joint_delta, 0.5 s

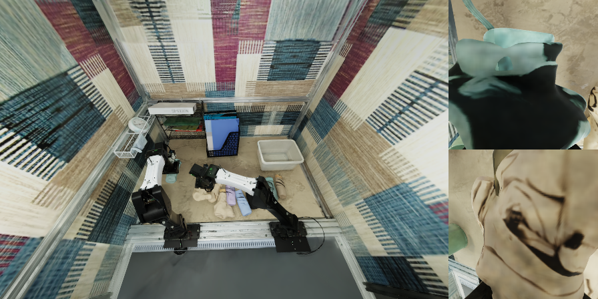R joints 66 137 131 -62 1 66, 232 198 104, 15 33 -93, 2 -94 -33, 54. L joints 15 89 78 -68 3 15, 309 379 155, 19 0 -98, 1 -100 0, 47. Camera -112 59 889, 63 -1 -78, -2 -100 -1

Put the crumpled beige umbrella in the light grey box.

R413361477401504573486 L500500500500500500486
